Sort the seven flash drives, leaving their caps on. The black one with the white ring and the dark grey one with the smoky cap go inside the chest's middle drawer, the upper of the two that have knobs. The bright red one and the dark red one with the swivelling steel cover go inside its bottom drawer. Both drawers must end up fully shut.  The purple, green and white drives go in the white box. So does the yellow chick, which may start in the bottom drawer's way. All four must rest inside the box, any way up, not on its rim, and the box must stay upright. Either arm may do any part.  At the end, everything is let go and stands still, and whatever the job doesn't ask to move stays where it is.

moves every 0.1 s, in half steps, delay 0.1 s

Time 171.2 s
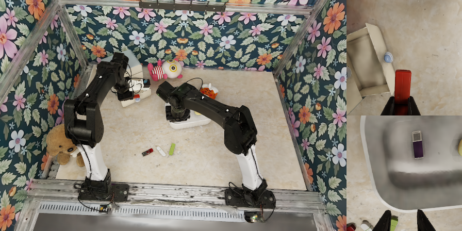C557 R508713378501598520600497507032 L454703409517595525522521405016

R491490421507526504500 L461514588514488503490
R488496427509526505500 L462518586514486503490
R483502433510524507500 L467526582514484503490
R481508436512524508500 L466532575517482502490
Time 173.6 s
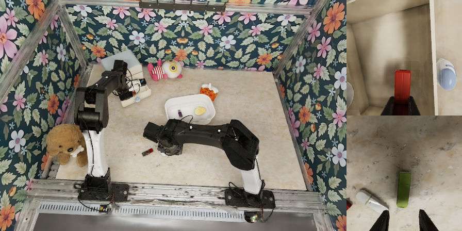C557 R503725350506597523598498482035 L445726429508592538537532413016

L494502508
L493498505
L495496504
L498496504
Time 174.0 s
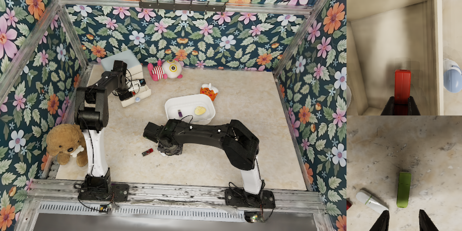C557 R503725350506597523598498482035 L444727430507592538538532413016

L501496503
L502496501
L502496501
L502496501
L502496501
L502496501
L502496501
L502496501
L502496501
R500516509500508500500 L502496501500500500515
R503526515500514500500 L502496501500500500515
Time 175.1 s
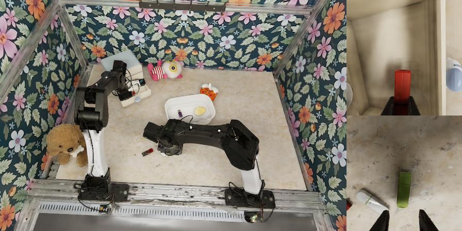C557 R503725350506597523598498482035 L444727430507592538538533413018

R503536520500518500500 L502496501500500500512
R507538517499516497500
R508542515498514495500
R510538512498510495500
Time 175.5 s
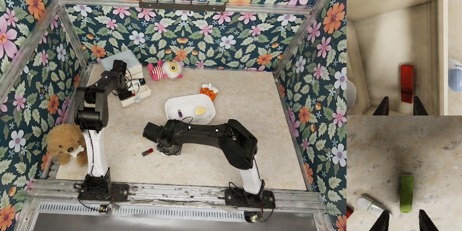C557 R502728351506597523597500476035 L444726430507592538538533414030

R508536511499508497500
R508534511499506497500
R508534511499506497500
R506534510
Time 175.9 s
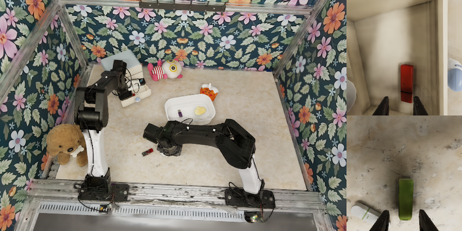C557 R502731352506597523597500475035 L444726430507592538538533414030

R507532508
R508526506
R507520508
R508518506
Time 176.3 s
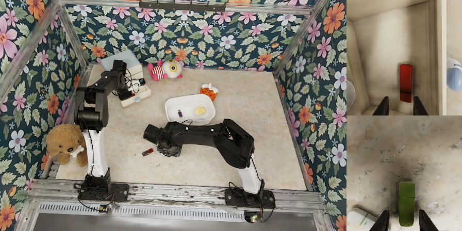C557 R502733352506597523597500474035 L444726430507592538538533413030

R508518506498502495500
R508518506498502495500
R508514506
R504506505
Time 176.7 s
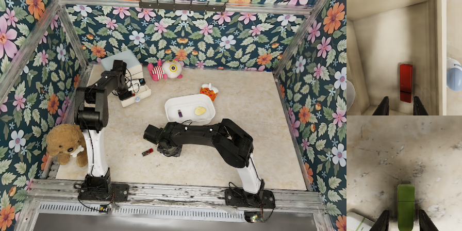C557 R503734352508597522596499473035 L444726430507592538538533413030

R503502504
R503502504
R503502504
R503502504
R503502504
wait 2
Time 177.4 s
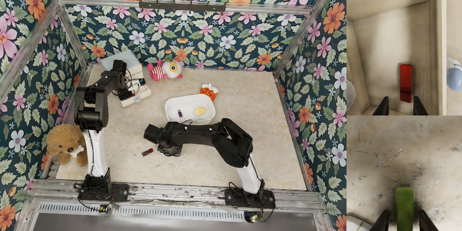C557 R503734353508597523596499473035 L444726430507592538538533413030

hold
hold
R500502500501500498473 L500474496
R500502500501500498473 L499448488497500496500
R502500496498500499486 L502424474496500495500
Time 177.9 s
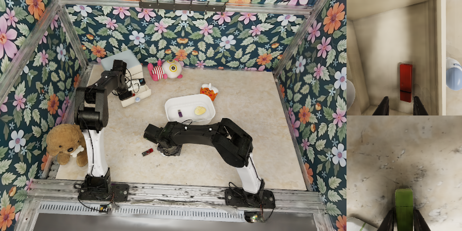C557 R502735353507597524596500473018 L444725430507593537538532413030

R503500495498500499491 L506406462494500495500
R505474496498496499491 L514402442492500494500
R504448497498494499491 L520406430491500491500
R509422509498488499490 L527426413488500489500
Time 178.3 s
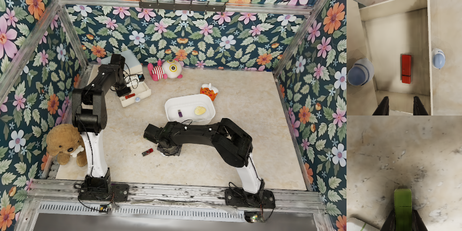C557 R504734353509597523596497473018 L444713425507594535539529413030

R506398523501484503490 L533444405486500488500
R509388540503482508490 L540468395485502490500
R512382547503480508490 L543486390483502489500
R516386553503478511490 L541498390485500490500
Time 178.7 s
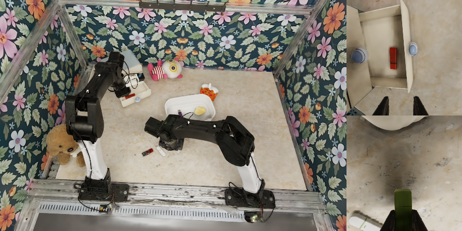C557 R506725359511597522597494478018 L448706412510595530540524412030

R516394556502476510490 L540502395488500489500
R520404557502474510490 L539506398489500490505
R519408559502474510490 L540506401489500490500
R518414561501472512490 L540512404491500491500
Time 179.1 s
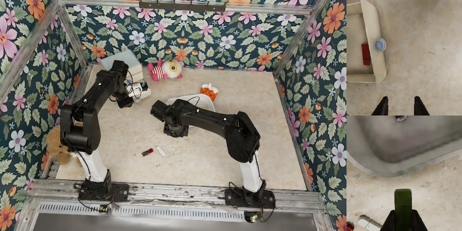C557 R511716370510597523599493486017 L454706397512596525541518410034

R519420564501472512490 L539516406491498491500
R517434567501472512490 L539520406492498489500
R518448570501470512490 L537520411492498489500
R516472569500470509490 L538522414495498488500
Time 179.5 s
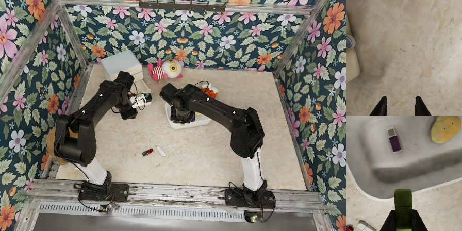C557 R517707382506597524600496494017 L459709383514597520541512410034

R515490571498470508490 L537526415495498488500
R511504571498470508490 L537528415495498488500
R508506572500470509490 L538530416494498490500
R503512569503472513490 L538530418494496490500
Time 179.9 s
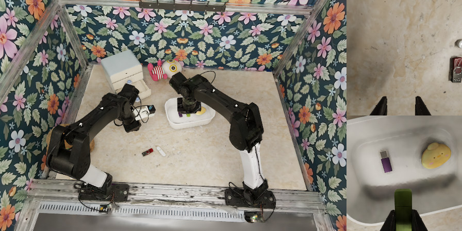C557 R524711393506598520600493503017 L464714369516597516541508409034

R497516568506472514490 L536534417492496489500
R489524562508472515490 L533536418492496489500
R484530557510472516490 L533536418492496489500
R477536544510474516490 L531540426492496489500
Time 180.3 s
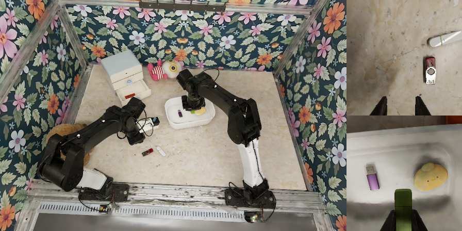C557 R529718401504598519599494513017 L469719356518598512541504409034

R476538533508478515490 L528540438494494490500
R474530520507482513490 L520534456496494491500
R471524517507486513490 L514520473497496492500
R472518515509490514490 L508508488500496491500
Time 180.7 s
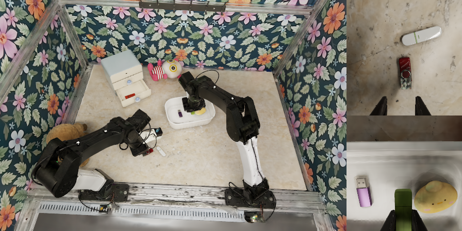C557 R529726404502598519598494520017 L471724348520598510542500409034

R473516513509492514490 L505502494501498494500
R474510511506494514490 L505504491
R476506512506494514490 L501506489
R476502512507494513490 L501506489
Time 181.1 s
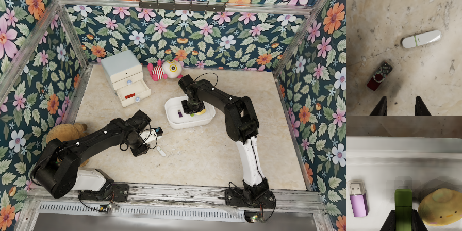C557 R528730404501598520598495521017 L472724349521597511544501410034

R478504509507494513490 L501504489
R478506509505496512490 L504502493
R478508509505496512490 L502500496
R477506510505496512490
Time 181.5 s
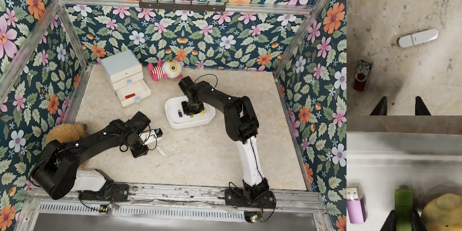C557 R528733404500598520598495522017 L472724348522597510543500410034

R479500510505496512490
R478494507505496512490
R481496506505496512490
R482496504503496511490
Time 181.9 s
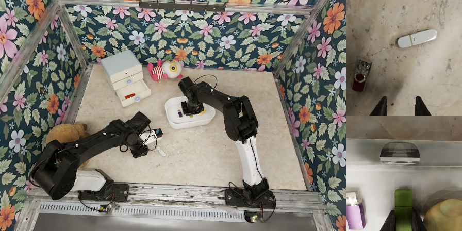C557 R528734405500598521598496522017 L472724348523597510543500410034

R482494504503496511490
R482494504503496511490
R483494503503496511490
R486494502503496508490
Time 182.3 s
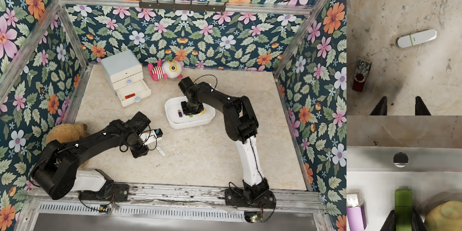C557 R527734406498597522597497522017 L472724348523597510543500410034

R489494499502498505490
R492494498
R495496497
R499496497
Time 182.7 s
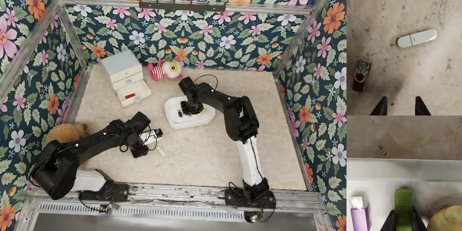C557 R526734406496597523597499523017 L472724348523597510543500410034

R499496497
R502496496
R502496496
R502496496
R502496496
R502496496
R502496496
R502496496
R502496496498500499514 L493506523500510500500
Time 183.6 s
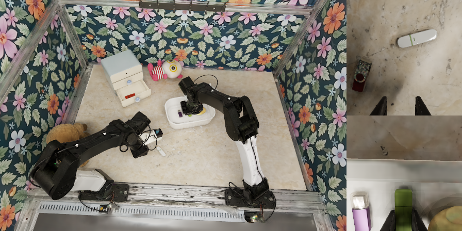C557 R526734406495597523597499523017 L472724348523597510543500410034

R502496496498500499514 L485510546500518500500
R501494498498500499511 L479514568500528500500
R499494502 L487508579502534496500
R498494504 L499498567505532494500
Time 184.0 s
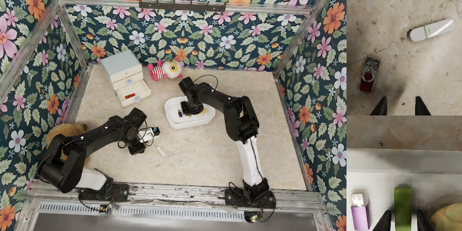C557 R527734405496597522597499523030 L467728354521598505538497407034

R500494504 L506504555506532492500
R499494506 L506510541505530494500
R499494506 L503516538505528496500
R497494510 L504512536505522496500
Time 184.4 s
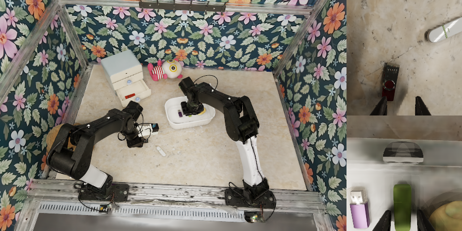C557 R527734404496598520597499523030 L466730360523597503525497403034

R495494511 L508510529505516496500
R495494511 L510510523505510496500
R495498509 L509514518502508496500
R496500507 L508516515502504496500
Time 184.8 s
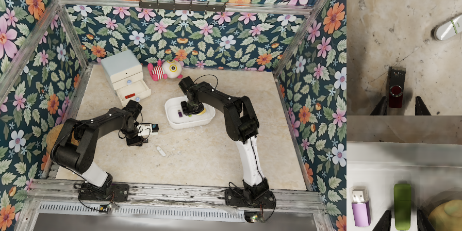C557 R527733405496598521597499523030 L466732362524597504519499402034

R496500507 L506520510
R496500507 L504518509
R497500505 L503516504
R497500505 L504512502
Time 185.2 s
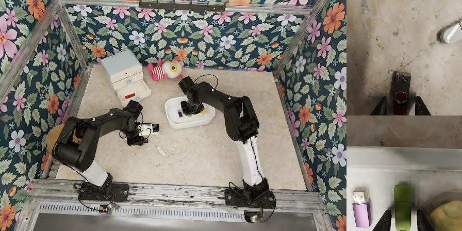C557 R526733405496598522597499523030 L467733363524597505518500402034

L502510501
L503510499
L501508498
R501504498 L501504498
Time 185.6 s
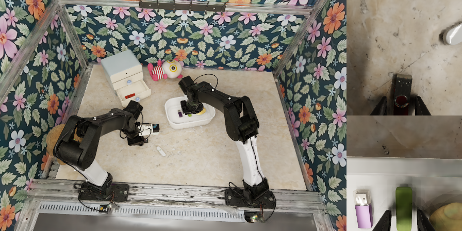C557 R526732406495597522597500523030 L467734363525597504518499402034

R501504498
R501504498
R501504498
R501504498
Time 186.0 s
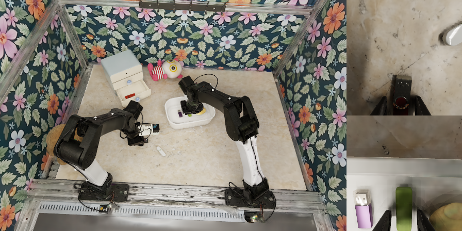C557 R526732406495597522597500523030 L467734363525597504518499402034

R501504498
R501504498
R501504498
R501504498 L500500500500500500473
R501504498 L500500500500500500473
R501504498 L500500500500500500486
R501504498 L500500500500500500492
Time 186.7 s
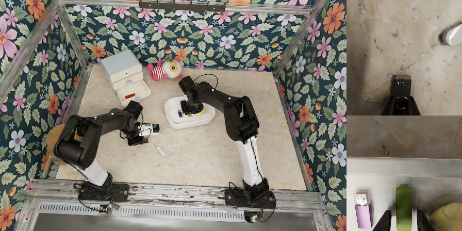C557 R526732406495597522597500523030 L467734363525597504518499402017

R501504498 L499476506502500501492
R501504498 L500452513504498502492
R501504498 L499434538507496504490
R501504498 L500422561512494504490
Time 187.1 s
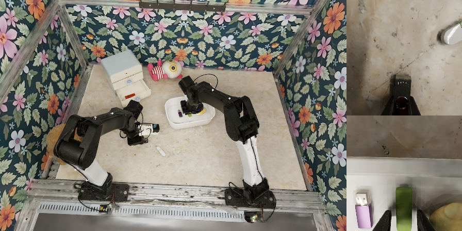C557 R526732406495597522597500523030 L467732364525597502518498402017

R501504498 L498426578513492505490
R501504498 L494438578512492508490
R501476498 L488454575508492511490
R501450498 L485460573505494512490
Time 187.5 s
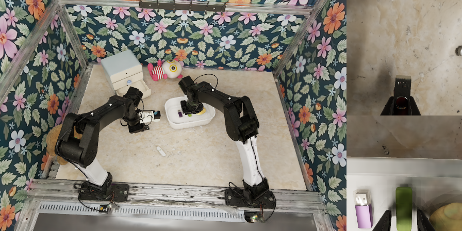C557 R526732406495597522597500523030 L469722377525596511522505403017

R497422492500494500500 L484458575508494511490
R494404486500490500500 L482454579509494509490
R486404461500484500500 L479454579511494510490
R476400441502480501500 L477456580508494511490
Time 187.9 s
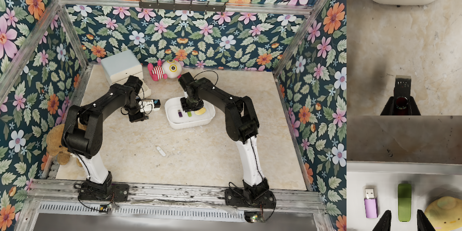C557 R525726406495598521597499525030 L467716390522596515525509404017

R465404424504478502500 L473460578508494511490
R462416416502478501500 L470460577508494511490
R466440408500480500500 L464462574510494512490
R471456408496480498500 L460462574510494512490
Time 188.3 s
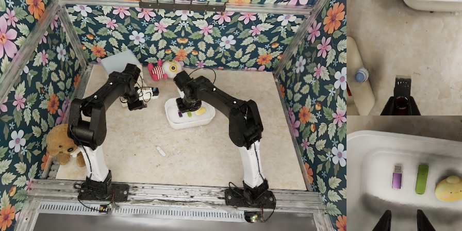C557 R518715396491597523594500535030 L464711403519596519528514405017

R472464409499482497505 L454464573510494512490
R469460412500482500505 L448468570508494511490
R469462412502484501500 L443474567508494511490
R468464414502484501500 L442480565508494511490
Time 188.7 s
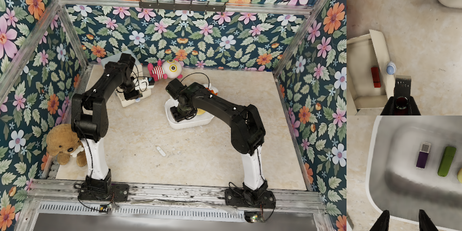C557 R511713382490598520589500546035 L457707415516596524531519407017

R468472414502486501500 L443492563510496512490
R470480415502486501500 L444502561511496513490
R470488417502488501500 L451518556511494513490
R470492422505488503500 L457528557514494512490
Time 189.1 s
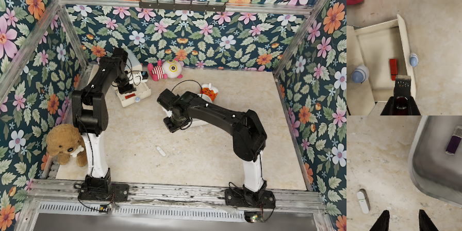C557 R504713368490598516583500555035 L449709422512596527533521408017

R469500430506488505500 L468538553517494511490
R469506434506488505500 L474546545519494512490
R479496462508494506500 L482534531515494510490
R481500472508494506500 L486532527513496509490
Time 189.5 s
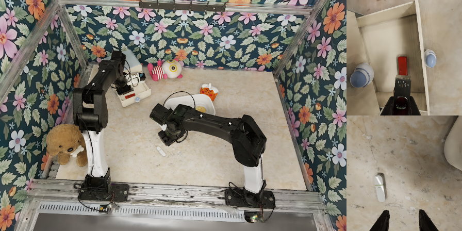C557 R499718356489598514578500562035 L446717426509595530534526410017

R484502478508494506500 L489526530514496507490
R486508475509494505500 L491528527514496507490
R489502478509496505500 L491522522510496507490
R489500486509496505500 L493518519510496507490
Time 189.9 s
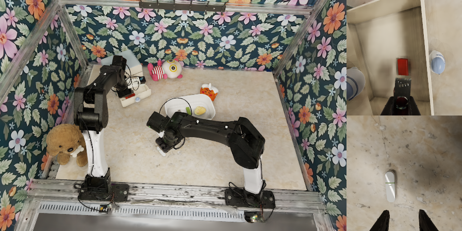C557 R497722351487598514576500566035 L445722427507594533534529411017

R492498494506498505500 L494512520508496506490
R496500495507498504500 L494512515506496505490
R496502494505498503500 L497510514507496504490
R498504490505498503500 L498512513507496504490
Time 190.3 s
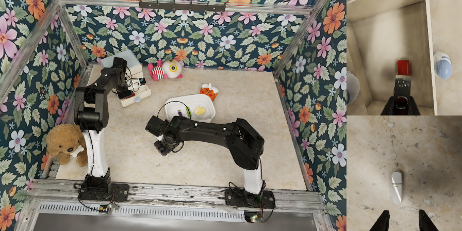C557 R495724350486598515574501567035 L445724428506594535534531411017

R498504490506498501500 L496514512504496505490
R500506491504498500500 L497510514504496505490
R498502495 L497506514504496505490
L498504513505496503490
